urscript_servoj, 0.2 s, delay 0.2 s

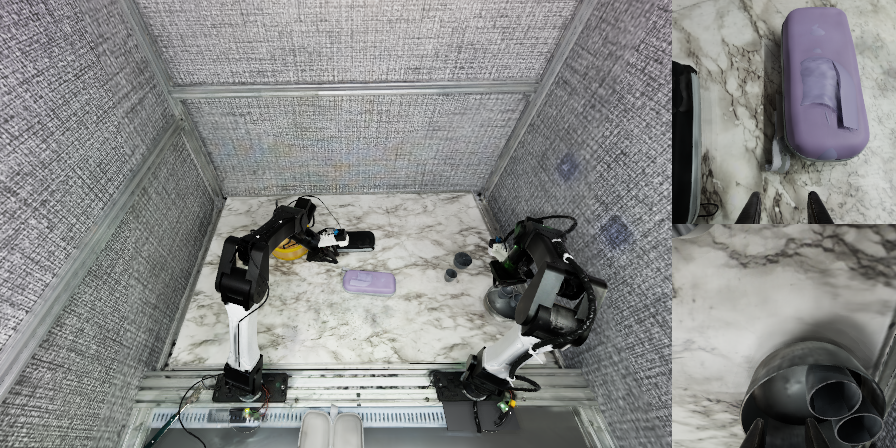R joints -27 97 72 -64 1 -30, 265 -444 87, -1 -3 -100, 5 -100 3, 23. L joints -17 119 92 -56 43 77, 363 70 98, -11 -68 -72, -99 13 3, 26. Camera -144 50 885, 64 2 -77, 0 -100 -2
servoj([-0.4760, 1.6918, 1.2522, -1.1212, 0.0255, -0.5238]) # right
rq_move(192) # right
servoj([-0.2979, 2.0710, 1.6099, -0.9757, 0.7517, 1.3383]) # left
rq_move(183) # left

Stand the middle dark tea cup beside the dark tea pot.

servoj([-0.5269, 1.6650, 1.2443, -1.1085, 0.0335, -0.6969]) # right
rq_move(182) # left
